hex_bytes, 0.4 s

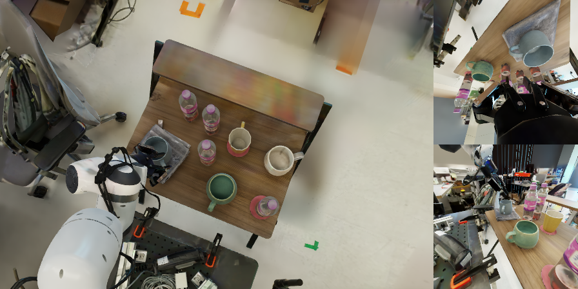R -169 1082 211, 52 81 27, -45 -1 89, 44. Camera 1264, 0 97 24, 100 0 0

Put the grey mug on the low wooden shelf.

9239CF7F173883C75880D
